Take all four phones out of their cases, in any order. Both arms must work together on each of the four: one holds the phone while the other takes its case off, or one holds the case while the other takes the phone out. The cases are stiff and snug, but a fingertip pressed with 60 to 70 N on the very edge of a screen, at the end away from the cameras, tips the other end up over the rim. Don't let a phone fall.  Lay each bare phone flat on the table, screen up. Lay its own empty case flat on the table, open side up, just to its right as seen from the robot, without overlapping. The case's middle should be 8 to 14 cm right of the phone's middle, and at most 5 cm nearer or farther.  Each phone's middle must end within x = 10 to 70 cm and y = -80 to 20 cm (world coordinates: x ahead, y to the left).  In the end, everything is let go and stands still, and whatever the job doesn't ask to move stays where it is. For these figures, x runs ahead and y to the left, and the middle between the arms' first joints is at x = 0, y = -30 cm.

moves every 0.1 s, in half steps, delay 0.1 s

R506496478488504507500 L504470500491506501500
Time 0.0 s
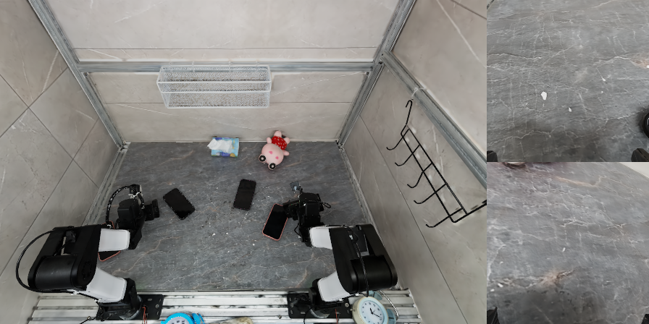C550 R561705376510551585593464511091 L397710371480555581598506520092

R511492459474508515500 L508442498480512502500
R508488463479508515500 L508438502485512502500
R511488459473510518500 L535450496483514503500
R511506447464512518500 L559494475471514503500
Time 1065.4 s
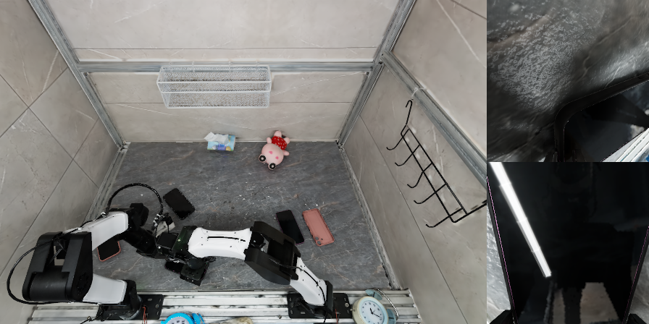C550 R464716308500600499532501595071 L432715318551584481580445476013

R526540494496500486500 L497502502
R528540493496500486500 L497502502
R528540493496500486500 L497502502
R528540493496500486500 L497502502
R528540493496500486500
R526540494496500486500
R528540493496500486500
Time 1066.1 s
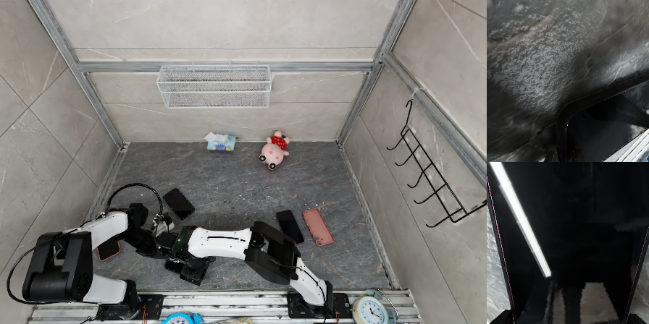C550 R464716308500600499532501595071 L432715318551584481580446475013

R528540493496500486500
R526540494496500486500 L502504499497500499500
R528540493496500486500 L504508495496500500500
R528540493496500486500 L503510494493500500500
R528540493496500486500 L504512491491500501500
R528540493496500486500 L505512488490500499500
R526540494496500486500 L505512485490502499500
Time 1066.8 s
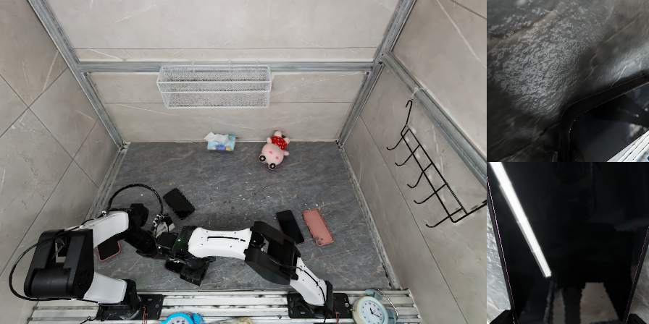C550 R464716308500600499532501595071 L432716317551583479580445477013

R528540493496500486500 L506512478488502500500
R528540493496500486500 L507516468486502499500
R528540493496500486500 L506518471487502501500
R528540493496500486500 L505520474489504502500
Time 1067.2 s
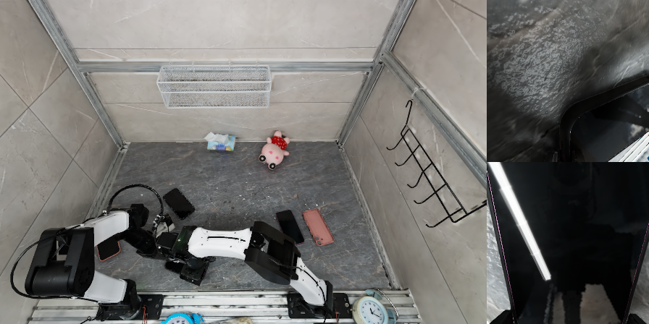C550 R464715308500600499532501595071 L432717317551583479580445477013

R528540493496500486500 L504528475492504502500
R528540493496500486500 L503532477493504504500
R528540493496500486500 L502538480494506506500
R528540493496500486500 L501542481497506506500
R528540493496500486500 L500548484498508508500
R528540493496500486500 L500552488501508509500
R528540493496500486500 L498552489502508508500
R528540493496500486500 L498550489502508508500
R528540493496500486500 L499550491502508508500
R528540493496500486500 L498550489502508508500
R528540493496500486500 L498550489502508508500
R528540493496500486500 L498550489502508508500
R528540493496500486500 L498550489502508508500
R528540493496500486500 L498550489502508508500
R528540493496500486500 L499550491502508508500
R528540493496500486500 L498550489503508510500
R528540493496500486500 L498552489503508510500
R528540493496500486500 L498554489503510510500
R528540493496500486500 L497554490503510510500
R528540493496500486500 L497554490503510510500
R528540493496500486500 L498554489503510510500
R528540493496500486500 L498554489503510510500
R528540493496500486500 L498554489503510510500
R528540493496500486500 L498554489503508510500
R528540493496500486500 L498554489503508510500
R528540493496500486500 L498554489503510510500
R528540493496500486500 L498554489503510510500
R528540493496500486500 L498554489503510510495
R528540493496500486500 L498554489503508510495
R528540493496500486500 L494556485500510512500
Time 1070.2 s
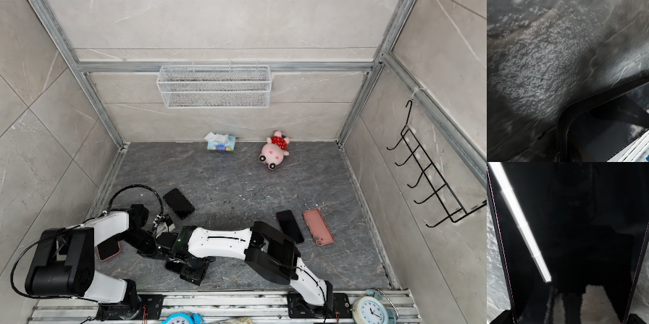C550 R464715308500600499532501595071 L432717317553582479579443477009

R528540493496500486500 L491556484501510513500
R528540493496500486500 L492550491503510512500
R528540493496500486500 L492550491503510512500
R528540493496500486500 L492550491503510512500
R528540493496500486500 L492550491503510512500
R528540493496500486500 L492550491503510512500
R528540493496500486500 L492550491503510512500
R528540493496500486500 L492550491503510512500
R528540493496500486500 L492550491503510512500
R528540493496500486500 L492550491503510512500
R528540493496500486500 L492550491503510512500
R528540493496500486500 L490552492503510512500
R528540493496500486500 L490552492504510514500
R528540493496500486500 L490554492504510514500
R528540493496500486500 L490554492504510514500
R528540493496500486500 L490554492504510514500
R528540493496500486500 L490554492504510514500
R528540493496500486500 L490554492504510514500
R528540493496500486500 L490554492504510514500
R528540493496500486500 L490554492504510514500
R528540493496500486500 L490554492504510514500
R528540493496500486500 L490554492504510514500
R528540493496500486500 L490554492504510514500
R528540493496500486500 L490554492504510514493
R528540493496500486500 L490554492504510514493
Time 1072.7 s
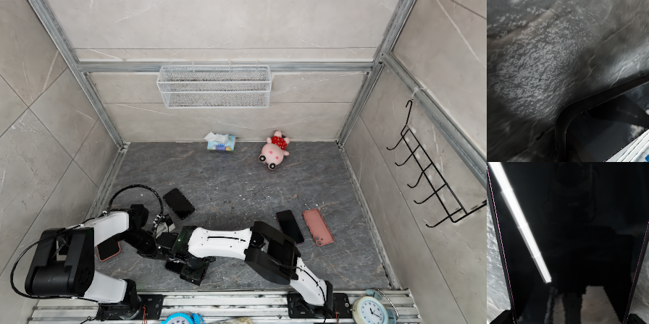C550 R464715308500600499532501595071 L432717317553582479579443477007

R528540493496500486500 L488552491504510514494
R528542493496500486500 L488558484499510514500
R528542493496500486500 L488556484500512516500
R528542493496500486500 L489554481497510515500
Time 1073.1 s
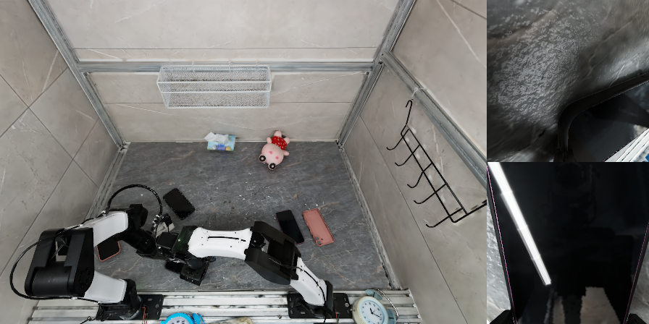C550 R464715308500600499532501595071 L432716317553582480579443477002

R528542493496500486500 L489548490502510515500
R528540493496500486500 L489548490502510515500
R528540493496500486500 L489548490502510515500
R528540493496500486500 L489548490502510515500
R528540493496500486500 L489548490502510515500
R528540493496500486500 L489548490502510515500
R528542493496500486500 L489548490502510515500
R528540493496500486500 L489548490502510515500
R528540493496500486500 L489548490502510515500
R528542493496500486500 L489548490502510515500
R528542493496500486500 L489548490502510515504
R528540493496500486500 L489548490502510515500
R528540493496500486500 L489548490502510515500
R528540493496500486500 L489548490502510515500
R528540493496500486500 L489548490502510515500
R528540493496500486500 L489548490502510515500
R528540493496500486500 L489548490502510515500
R528540493496500486500 L489548490502510515500
R528540493496500486500 L489548490502510515500
R528540493496500486500 L489548490502510515500
R528540493496500486500 L489548490502510515500
R528540493496500486500 L489548490502510515500
R528540493496500486500 L489548490502510515500
R528540493496500486500 L490532492502506511500
R528540493496500486500 L491518496500504507500
R528542493496500486500 L490518494500504507500
R528540493496500486500 L491522489498504508500
R528540493496500486500 L491524489498504508500
R528542493496500486500 L491524489498506508500
R528540493496500486500 L489524490498504508500
R528540493496500486500 L489524490498504508500
R528540493496500486500 L489524490499504510500
R528540493496500486500 L491526489499506510500
R528540493496500486500 L491524489499506510514
R526540494496500486500 L489524490496504509511
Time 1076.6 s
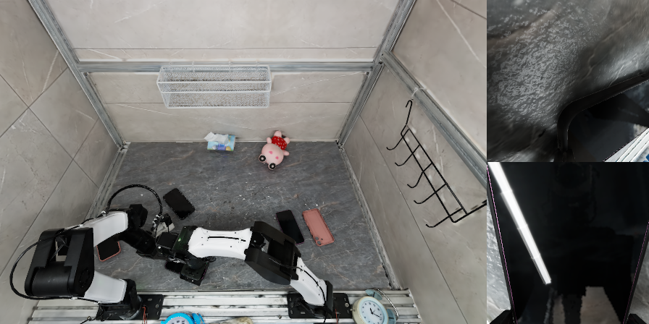C550 R464715308500600499532501595071 L432716317553582480579443476003

R528540493496500486500 L491524489496504509507
R528540493496500486500 L497520488496504505500
R528540493496500486500 L497520488496504505500
R528540493496500486500 L497520488496504505500
R528540493495500484500 L497520488496504505500
R528540493496500486500 L497520488496504505500
R526540494496500486500 L497520488496504505500
R526540494496500486500 L497520488496504505500
R528540493496500486500 L497520488496504505500
R528540493496500486500 L497520488496504505500
R528540493496500486500 L497520488496504505500
R528540493496500486500 L497520488496504505500
R528540493496500486500 L494502494498500504500
R528540493496500486500 L491482501500498500500
R528540493496500486500 L491482501501496502500
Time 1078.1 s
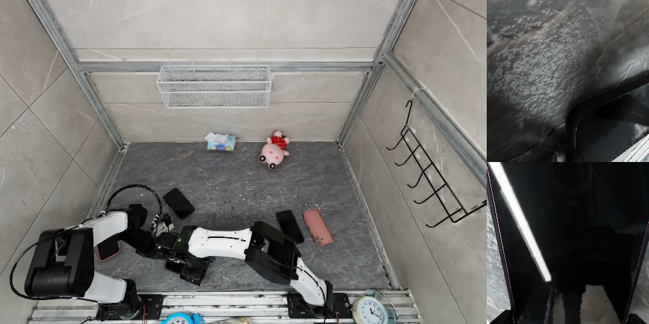C550 R464715308500600499532501595071 L431717318552583480580445475013

R528540493496500486500 L494482501
R528540493496500486500 L497486502
R528540493496500486500 L499490503
R528540493496500486500 L500492504
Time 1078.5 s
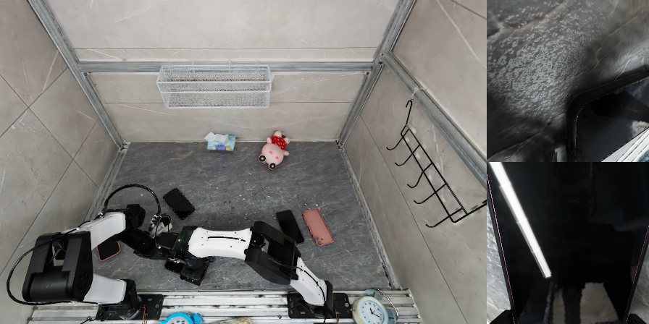C550 R464716308500600499532501595071 L430716317551584481580446476013

R526540494496500486500 L500492507
R526540494496500486500 L500492507
R526540494496500486500 L500494504
R526540494496500486500
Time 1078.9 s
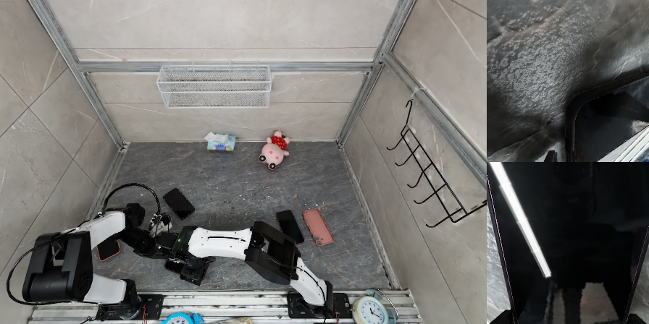C550 R464716308500600499532501595071 L430715318551584481580446476013

R526540494496500486500
R526540494496500486500
R528540493496500486500 L507500500
R528540493496500486500 L513500502
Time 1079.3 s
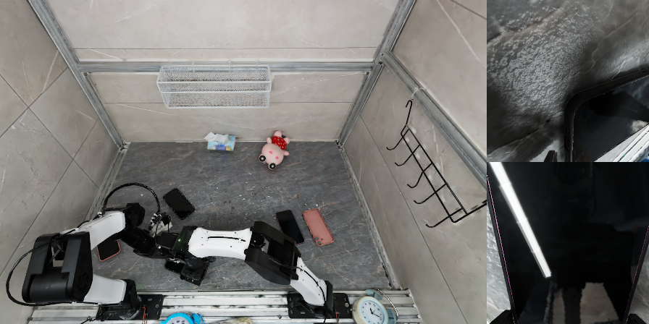C550 R464716308500600499532501595071 L430714318551584481581446476013

R528540493496500486500 L516500504
R526540494496500486500 L517502506
R528540493496500486500 L511506507
R526540494496500486500 L508508509
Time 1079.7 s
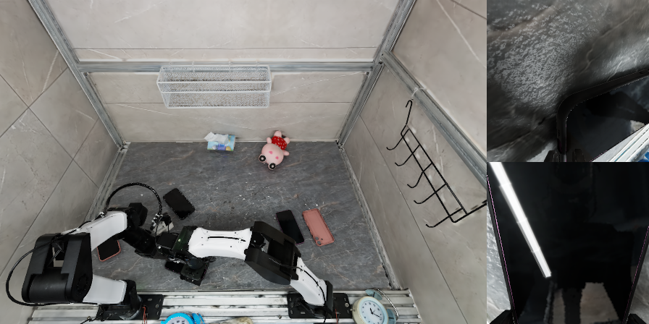C550 R464716308500600499532501595071 L431714317550584480581446477013

R526540494496500486500 L505508509
R526540494496500486500 L506508506
R528540493496500486500 L506506503
R528540493496500486500 L505506501
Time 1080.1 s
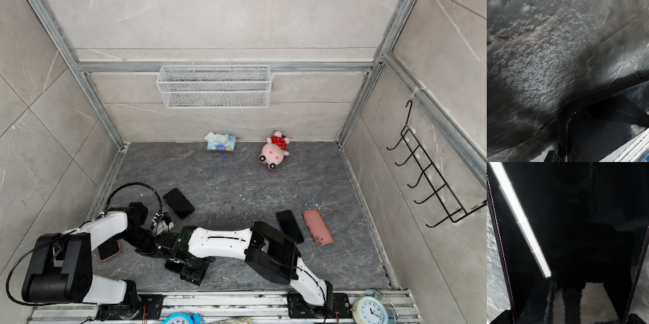C550 R464716308500600499532501595071 L432715318550584481581447477013

R526540494496500486500 L505506501
R526540494496500486500 L505506501
R528540493496500486500 L504506500
R526540494496500486500 L505506497
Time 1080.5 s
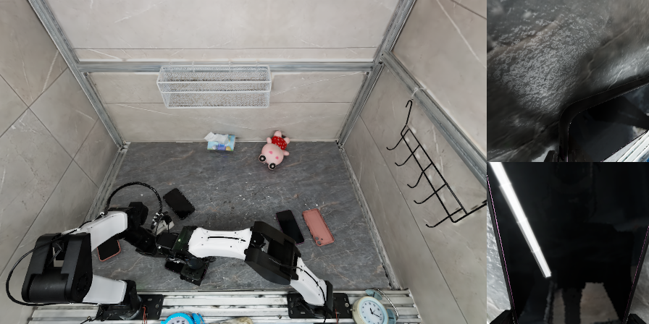C550 R464716308500600499532501595071 L432715319550585482581447476013

R526540494496500486500 L504504495
R526540494496500486500 L504502495
R528540493496500486500 L502500496
R526540494496500486500
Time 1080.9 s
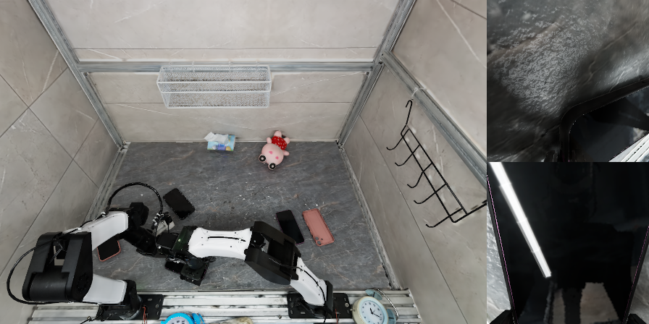C550 R464716308500600499532501595071 L432715319550584482581447476013

R528540493496500486500
R526540494496500486500
R528540493496500486500
R528540493496500486500 L504502495
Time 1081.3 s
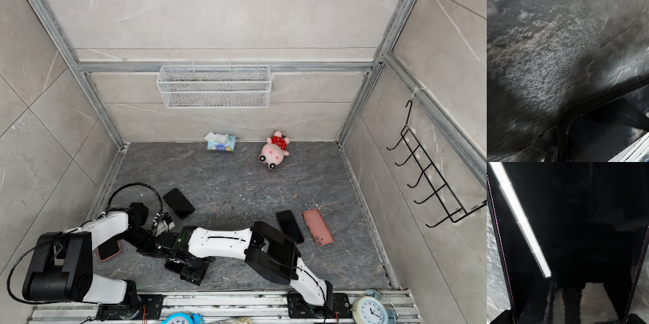C550 R464716308500600499532501595071 L432715318551584482581446477013

R526540494496500486500 L507506491497504499500
R528540493496500486500 L506508490495504499500
R526540494496500486500 L503508494493502500500
R526540494496500486500 L502508492493502500500
R526540494496500486500 L503508489494502501500
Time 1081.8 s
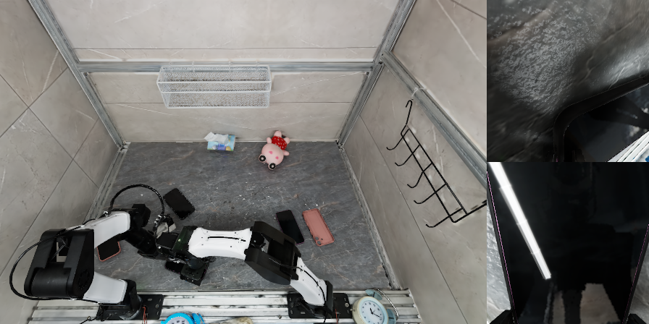C550 R464715308500600499532501595071 L433717317551583478580445477013

R528540493496500486500 L503510482491504501500
R528540493496500486500 L504514472488504500500
R528540493496500486500 L504516475491504501500
R528540493496500486500 L503518477492506502500
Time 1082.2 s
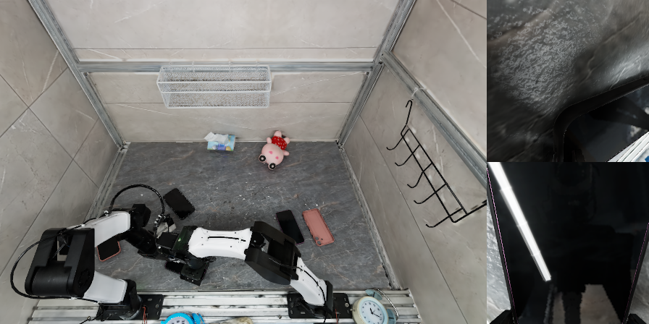C550 R464715308500600499532501595071 L433717317551583478580445478013

R528540493495500484500 L505524481497506502500
R528540493496500486500 L504530484497506502500
R526540494496500486500 L505536485499508503500
R526540494496500486500 L505540488502508503500
R528540493495500484500 L505542493505510504500
R528540493496500486500 L506546499507510505500
R526540494496500486500 L506546499509510504500
R526540494496500486500 L506546499509510504500
R528540493496500486500 L506544499509510504500
R528540493496500486500 L506546499509510504500
R528540493495500484500 L504544500509510504500
R528540493495500484500 L504544500509510504500
R526540494496500486500 L506544499509510504500
R526540494496500486500 L506544499509510504500
R524540493496500486500 L506546499509510504500
R526540494496500486500 L504544500509510504488
R526540494496500486500 L506544499509510504488
R526540494496500486500 L504544500509510504489
R526540494496500486500 L503546494505510504490
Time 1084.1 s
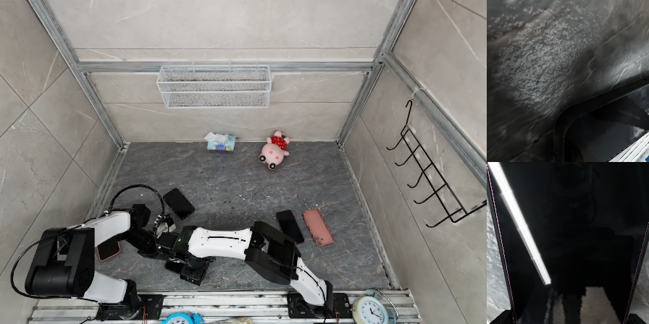C550 R464715308500600499532501595071 L433717317551583478580444477011

R528540493496500486500 L502544492505510504490
R528540493496500486500 L502538499507510505491
R528540493496500486500 L502540499507510505491
R528540493496500486500 L502540499507508505491
R528540493496500486500 L502538499507508505491
R528540493496500486500 L502540499507508505491
R528540493496500486500 L502540499507508505491
R528540493496500486500 L502540499507508505491
R528540493496500486500 L502538499507508505491
R528540493496500486500 L502538499507508505491
R528540493496500486500 L502540499507508505491
R528540493496500486500 L502540499507508505491
R528540493496500486500 L502540499507508505491
R528540493496500486500 L502540499507508505491
R528540493496500486500 L502540499507508505491
R528540493496500486500 L502540499507508505491
R528540493496500486500 L502538499507508505491
R528540493496500486500 L502538499507508505491
R528540493496500486500 L502540499507508505491
R528540493496500486500 L502540499507508505491
R528540493496500486500 L502540499507508505491
R528540493496500486500 L502540499507508505491
R528540493496500486500 L502540499507508505491
R528540493496500486500 L502540499507508505491
R528540493496500486500 L502540499507508505491
R528540493496500486500 L502540499507508505491
R528540493496500486500 L502540499507508505491
R528540493496500486500 L503540498507508505491
R528540493496500486500 L502540499507508505491
R528540493496500486500 L502540499507508505491
R528540493496500486500 L503540498507508505491
R528540493496500486500 L503540498507508505491
R528540493496500486500 L502540499507508505491
R528540493496500486500 L502540499507508505491
R528540493496500486500 L503540498506508503491
R528540493495500484500 L503540498507508505491
R528540493496500486500 L503540498507508505491
R526540494496500486500 L502540499505508504492
R526540494496500486500 L502540499505508504492
R526540494496500486500 L503540498505508504492
R528540493496500486500 L503540498507506505492
R528540493496500486500 L503540498507506505492
R528540493496500486500 L503540498507508505492
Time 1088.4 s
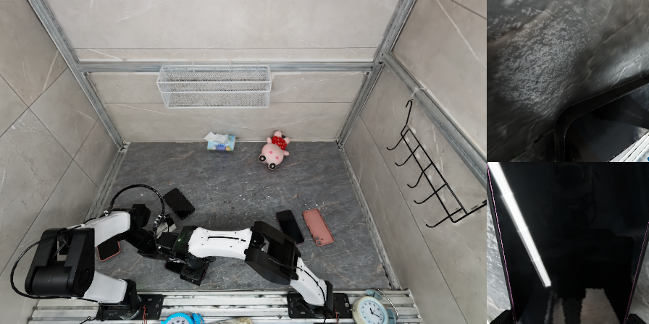C550 R464715308500600499532501595071 L433717317551583479580445476010

R528540493496500486500 L503540498505508504492
R528540493495500484500 L503540498505508504492
R528540493495500484500 L503540498505508504492
R526540494496500486500 L503540498505508504492
R525540492496500486500 L503540498505508504492
R525542492496500486500 L503540498505506504492
R526542494496500486500 L503540498505506504492
R526540494496500486500 L503540498505508504492
R528540493496500486500 L503540498505508504492
R528540493496500486500 L503540498505508504492
R526540494496500486500 L503540498505506504492
R528542493496500486500 L503540498505506504492
R528542493496500486500 L503540498505508504492
R528542493496500486500 L503540498505508504492
R526540494496500486500 L503540498505508504492
R528540493496500486500 L503540498505508504492
R528540493496500486500 L503540498505508504492
R528542493496500486500 L503540498505508504492
R528542493496500486500 L503540498505508504492
R528542493496500486500 L503540498505508504492
R528540493496500486500 L503540498505508504492
R528540493496500486500 L503540498506508503492
R528540493496500486500 L503540498506508503493
R528542493495500484500 L503540498505508504493
R528540493496500486500 L503540498505508504493
R528540493496500486500 L503540498506508503493
R526542494496500486500 L503540498506508503493
R528542493495500484500 L503540498506508503493
R528540493496500486500 L503540498505508504493
R528540493496500486500 L503540498505508504493
R526540494496500486500 L503540498505508504493
R528542493496500486500 L503540498506508503493
R528542493496500486500 L503540498506508503493
R528542493496500486500 L503540498506508503493
R528540493496500486500 L503540498505508504493
R528540493496500486500 L503540498505508504493
R528540493496500486500 L503540498506508503493
R528542493496500486500 L503540498506508503493
R528542493495500484500 L503540498506508503493
R528540493496500486500 L503540498505508504493
R528540493496500486500 L503540498505508504493
R526540494496500486500 L503540498505508504494
R528542493496500486500 L503540498506508503494
R528542493496500486500 L505540497506508503494
R528540493496500486500 L505540497506508503494
R528540493496500486500 L505540497505508504494
R528542493495500484500 L505540497506508503494
R528542493496500486500 L505540497506508503494
R528540493496500486500 L505540497506508503494
R526540494496500486500 L505540497506508503494
R526540494496500486500 L505540497506508503494
R528542493496500486500 L505540497506508503494
R526542494496500486500 L505540497506508503495
R528542493496500486500 L505540497506508503495
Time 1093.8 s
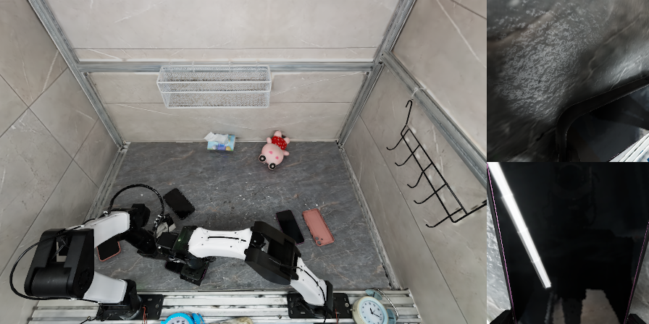C550 R464715308500600499532501595071 L433717317551584479580445477006

R528542493496500486500 L505540497506508503495
R528542493496500486500 L505540497506508503495
R528542493496500486500 L505540497506508503495
R528542493496500486500 L505540497506510503495
R528542493496500486500 L505540497506510503495
R528542493495500484500 L505540497506508503495
R528542493496500486500 L505540497506508503495
R528542493496500486500 L505540497506508503495
R526542494496500486500 L505542497506508503495
R528542493496500486500 L505542497506508503496
R528542493496500486500 L505540497506510503496
R528542493496500486500 L505540497506510503496
R528542493496500486500 L505542497506508503496
R528542493495500484500 L505540497506508503496
R528542493496500486500 L505542497505508501496
R528542493496500486500 L505542497505508501496
R528542493496500486500 L505542497505508501496
R526542494496500486500 L505542497506508503496
R526542494496500486500 L505542497506508503496
R528542493496500486500 L507542496504508502496
R528542493496500486500 L505542497504508502496
R528542493496500486500 L505542497505508501496
R526542494496500486500 L507542496505508501497
R528542493496500486500 L507542496505508501497
R528542493496500486500 L507542496506508503497
R528542493495500484500 L507542496504508502497
R528542493496500486500 L507542496504508502497
R528542493496500486500 L507542496505508501497
R528542493495500484500 L507542496505508501497
R528542493495500484500 L507542496505508501497
R528542493496500486500 L507542496505508501497
R526542494496500486500 L507542496505508501497
R526542494496500486500 L507542496505508501497
R528542493496500486500 L507542496505508501497
R528542493496500486495 L507542496505508501497
R528542493496500486495 L507542496504508502498
R526542494496500486495 L506542494504508502498
R528542493495500484508 L507542496504508502498
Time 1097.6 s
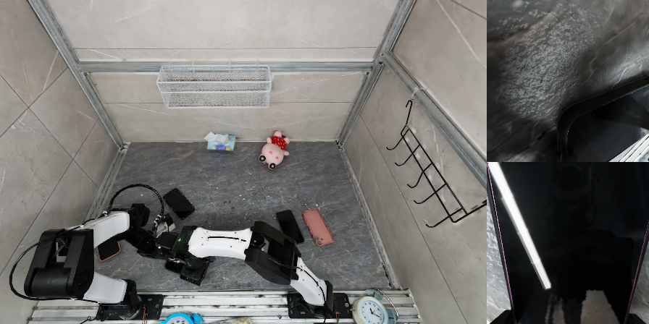C550 R464715308500600499532501595071 L432716318551584479580445476004

R528542493495500484500 L507542496505508501498
R526542494496500486500 L507542496505508501498
R526542494496500486500 L507542496504508502498
R526542494496500486500 L507542496504508502498
R528542493495500484500 L507542496505508501498
R526542494496500486500 L507542496505508501498
R528542493496500486500 L507542496504508502498
R526542494496500486500 L506542494504508502498
R526542494496500486500 L506542494505508501498
R528542493496500486500 L500500500500500500498
R528542493496500486500
R528542493496500486500 L500502496
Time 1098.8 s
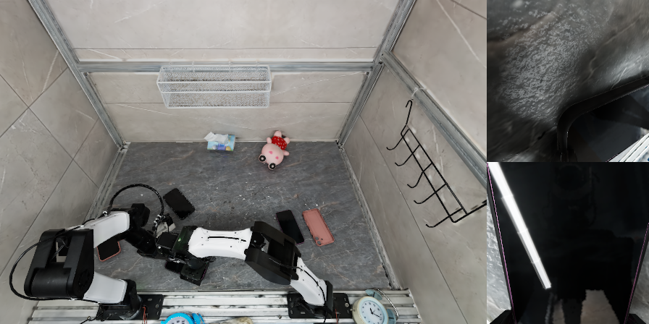C550 R464715308500600499532501595071 L432716318551584479580445477003

R526542494496500486500 L499504494
R528542493495500484500 L499504494
R528542493495500484500 L499502494
R526542494496500486500 L497500495
R526542494496500486500 L497500495
R526542494496500486500 L494498494
R526542494496500486500 L496498493
R526542494496500486500 L496498493498502501514
R528542493496500486500 L497498495498502501512
R526540494496500486500 L498498492498502501508
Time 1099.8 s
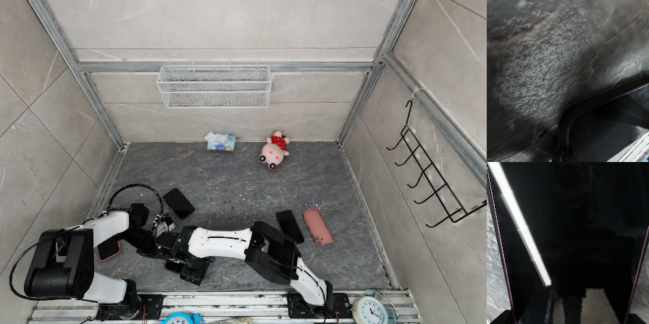C550 R464715308500600499532501595071 L432716318551584479580445477008

R526540494496500486500 L499498494
R526540494496500486500 L499498494
R526540494496500486500 L497498495
R526540494496500486500 L494486497503502510500
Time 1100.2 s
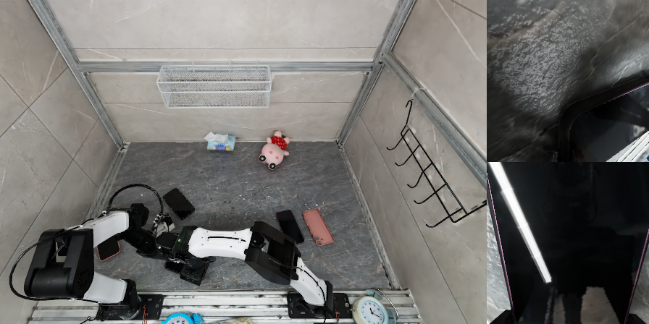C550 R464715308500600499532501595071 L432716317551583479580445477013

R526540494496500486500 L491474501508502518500
R526540494496500486500 L470464513513500527500
R526540494496500486500 L450460525515498533500
R526540494496500486500 L453472527490456534500
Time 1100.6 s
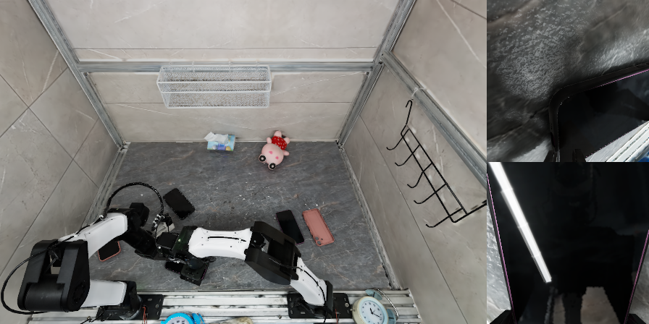C550 R464715308500600499532501595071 L430712317544588482583452473013

R526540494496500486500 L465484520468416533500
R526540494496500486500 L478494510451382531540
R526540494496500486500 L484496509444364531540
R526540494496500486500 L486496513444356531540
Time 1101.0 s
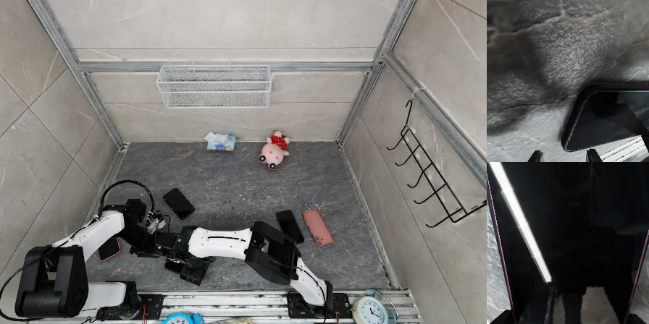C550 R464715308500600499532501595071 L428710317540590482591463519052

R526540494496500486500 L487494514442352532540
R526540494496500486500 L488494516441348530531
R526540494496500486500 L488494516441348530511
R526540494496500486500 L498498513459388524500
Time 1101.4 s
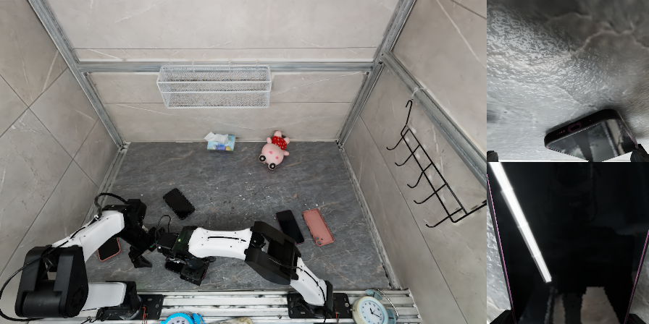C550 R464715308500600499532501595071 L429710317541589482565485575091

R526540494496500486500 L506502510476428519500
R526540494496500486500 L512506509490460515500
R526540494496500486500 L510506508497478511500
R526540494496500486500 L507508505501484509500
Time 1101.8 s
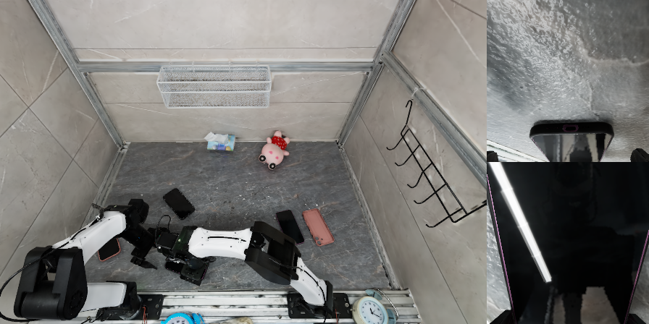C550 R464715308500600499532501595071 L431710317540590483535502594091

R526540494496500486500 L506508506502488508500
R526540494496500486500 L510508506504492507500
R526540494496500486500 L511508507504492507500
R526540494496500486500 L506508510504494507500
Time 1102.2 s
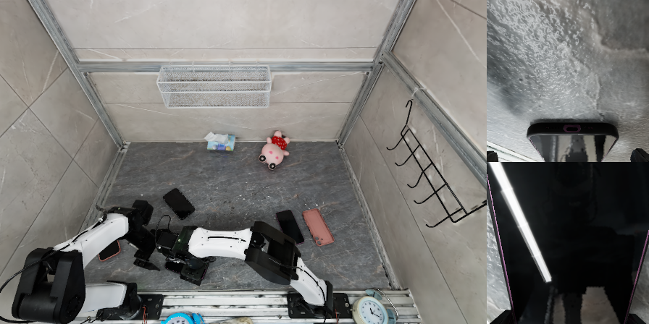C550 R464715308500600499532501595071 L433711316540590483533503594091

R526540494496500486500 L502506511505492504500
R526540494496500486500 L495504512505494504500
R526540494496500486500 L496502509505494504500
R526540494496500486500 L494500510505496504500
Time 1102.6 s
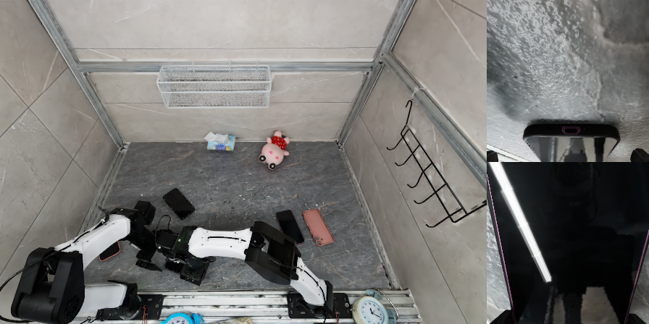C550 R464715308500600499532501595071 L434711316540590483532503595091

R526540494496500486500 L496502509505496504500
R526540494496500486500 L496502509503496505500
R526540494496500486500 L495502507
R526540494496500486500 L496502505
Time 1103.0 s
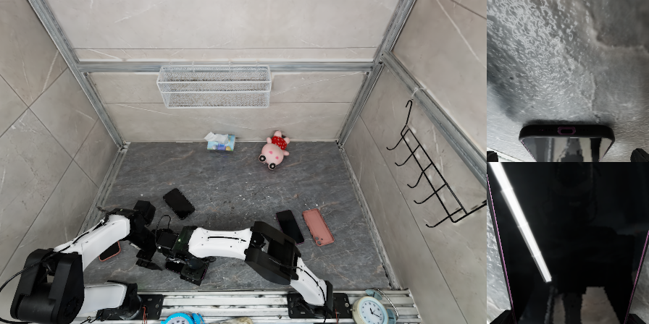C550 R464715308500600499532501595071 L434711317539591485530502595091

R526540494496500486500
R526540494496500486500
R526540494496500486500
R526540494496500486500
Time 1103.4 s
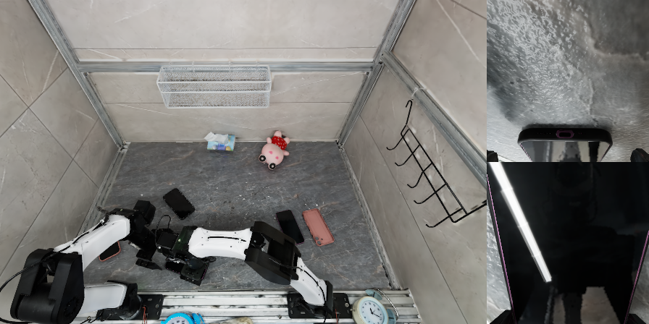C550 R464715308500600499532501595071 L433712318538591486530502595091

R524536493496500486500
R520530495497500488500
R517526497498500489500
R512520497499500494500
R512520497499500494500
R512520497499500494500
R514520496498500492500
R514520496498500492500
R514520496498500492500
R512520497498500492500
R512520497498500492500
R512520497498500492500
R512522497499500494500 L508504498502500499500
R511520498499500494500 L512508497
R512522497499500494500 L511510496
R514520496498500492500 L510514494
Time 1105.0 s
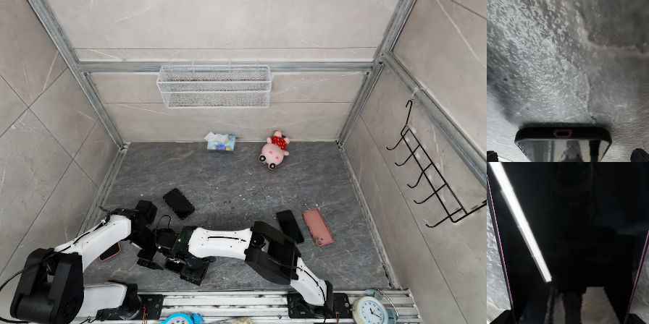C550 R464715308500600499532501595071 L435712318538592486532501595091

R514522496498500492500 L509518492
R514520496498500492500 L509520492
R514520496498500492500 L506518494
R514520496498500492500 L504516495
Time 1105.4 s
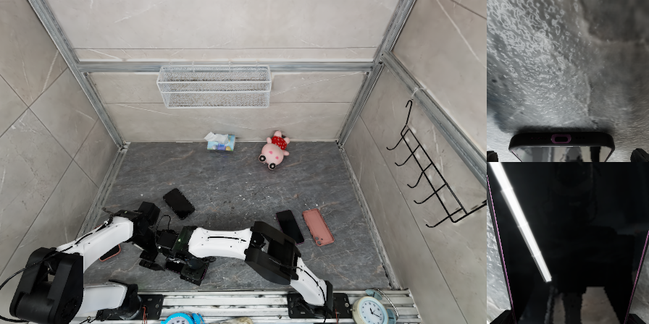C550 R464715308500600499532501595071 L436714317538592487532501595091

R512520497498500492500 L504518495
R512520497498500492500 L503514494
R512522497499500494500 L502512492
R512520497499500494500 L500508493
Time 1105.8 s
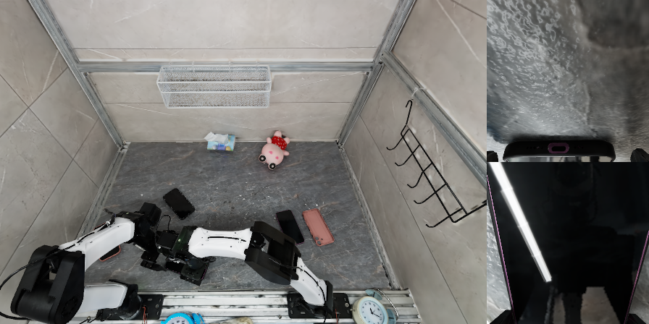C550 R464715308500600499532501595071 L436715318538592487531501595091

R512520497499500494500 L502508492
R514522496498500492500 L501508490
R514520496498500492500 L501508490
R514522496498500492500 L500506493
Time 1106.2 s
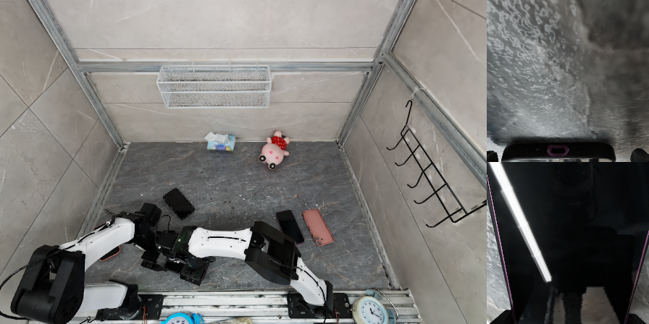C550 R464715308500600499532501595071 L436716317538592487531501595091

R514522496498500492500
R514520496498500492500
R514520496498500492500
R514520496498500492500
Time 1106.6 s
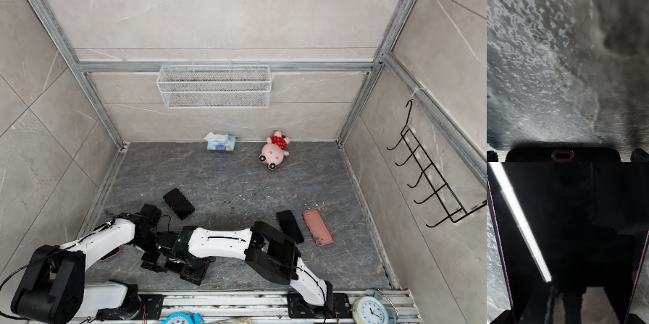C550 R464715308500600499532501595071 L436716317538592487530501595091

R512520497498500492500
R512520497498500492500 L500500500502498499495
R512520497499500494500 L500500500500498500495
R511522498499500494500 L500498500500498500495
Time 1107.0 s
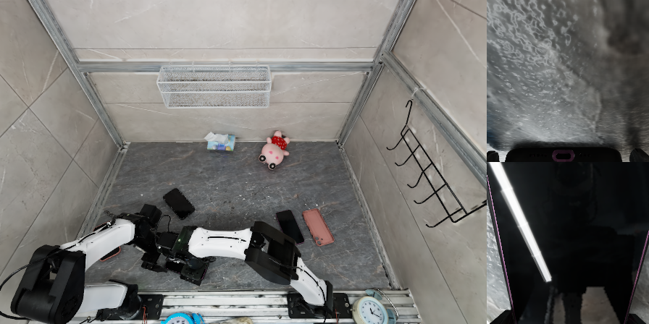C550 R464715308500600499532501595071 L436716317538591487530502595088

R512522497499500494500 L501496502502500499495
R514520496498500492500 L499496503502500499495
R514522496498500492500 L499498503502500499495
R514520496498500492500 L501498502502500499495
